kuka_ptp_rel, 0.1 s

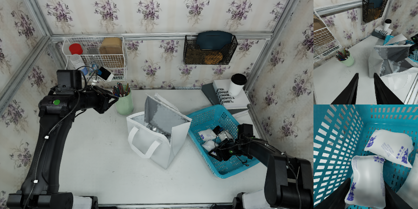R joints -11 83 37 -27 -33 -40, 274 -256 44, 35 50 -79, 62 -76 -20, 60. L joints -2 79 96 -57 33 24, 342 201 369, 63 -56 -54, -66 -75 1, 30. Camera -145 35 886, 65 -1 -76, -1 -100 0

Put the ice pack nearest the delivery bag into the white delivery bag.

R: PTP_REL {A1 0.08, A2 -1.37, A3 4.57, A4 -5.93, A5 -0.07, A6 -0.38}
R: GRIP(53.9)
L: GRIP(29.7)
